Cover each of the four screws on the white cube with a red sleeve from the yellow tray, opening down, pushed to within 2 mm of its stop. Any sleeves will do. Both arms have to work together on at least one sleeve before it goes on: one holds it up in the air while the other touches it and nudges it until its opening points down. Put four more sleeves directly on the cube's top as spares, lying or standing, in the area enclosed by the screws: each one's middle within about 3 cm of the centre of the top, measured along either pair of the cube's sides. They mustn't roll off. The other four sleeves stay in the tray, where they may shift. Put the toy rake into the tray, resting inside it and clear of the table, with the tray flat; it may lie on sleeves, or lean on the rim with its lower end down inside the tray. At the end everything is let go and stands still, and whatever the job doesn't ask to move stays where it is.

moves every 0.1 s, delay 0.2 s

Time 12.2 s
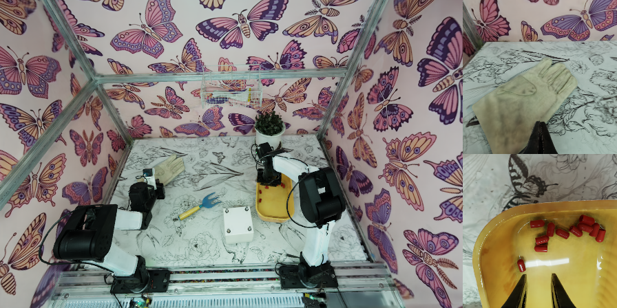C549 R539706376504598517599499486026 L413696378496538593600502504000

R503512507499502501500
R504510507
R504507506
R505507504
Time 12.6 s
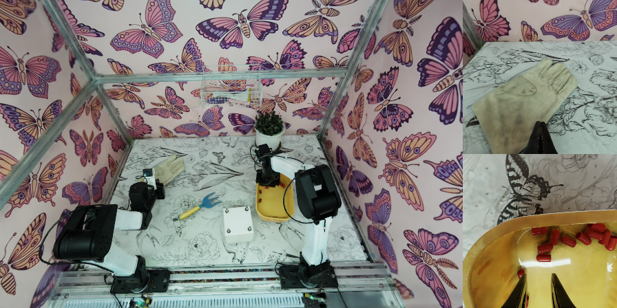C549 R538710378503599515599499485026 L413696378496538593600502504000

R505508503
R505510503
R505510501
R506509499
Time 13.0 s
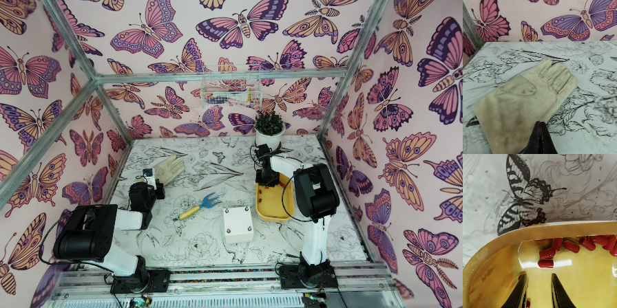C549 R538711379503599516599500485026 L413696378496538593600502504000

R506507498
R506507497
R507507497
R507507497
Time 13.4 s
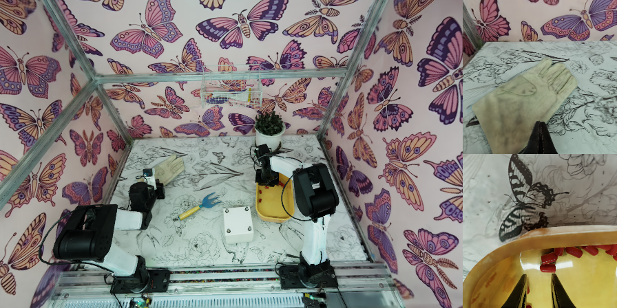C549 R538711380502599517599500485026 L413696378496538593600502504000

R506507496
R504506496
R502504497
hold
hold
